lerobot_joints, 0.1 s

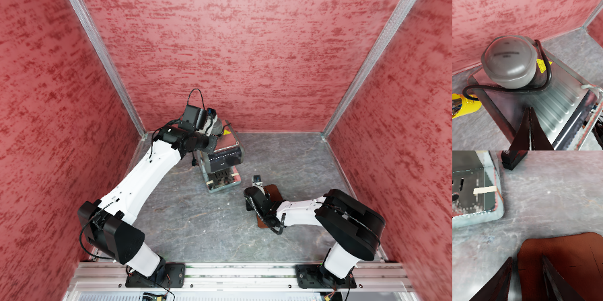R joints 48 103 40 12 27 30, 314 -73 20, 71 9 -70, 15 -99 3, 40. L joints -24 95 98 -49 1 -1, 409 117 288, 62 -28 -73, -41 -91 0, 0. Camera -53 59 798, 64 0 -77, 0 -100 1
{"right_j1.pos": 47.7, "right_j2.pos": 103.0, "right_j3.pos": 39.5, "right_j4.pos": 11.9, "right_j5.pos": 27.0, "right_j6.pos": 29.7, "right_grip.pos": 42, "left_j1.pos": -23.7, "left_j2.pos": 94.7, "left_j3.pos": 97.5, "left_j4.pos": -49.2, "left_j5.pos": 0.5, "left_j6.pos": -0.5, "left_grip.pos": 0}

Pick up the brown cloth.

{"right_j1.pos": 48.5, "right_j2.pos": 106.1, "right_j3.pos": 39.4, "right_j4.pos": 15.0, "right_j5.pos": 26.5, "right_j6.pos": 30.7, "right_grip.pos": 42, "left_j1.pos": -23.7, "left_j2.pos": 94.7, "left_j3.pos": 97.5, "left_j4.pos": -49.2, "left_j5.pos": 0.5, "left_j6.pos": -0.5, "left_grip.pos": 0}
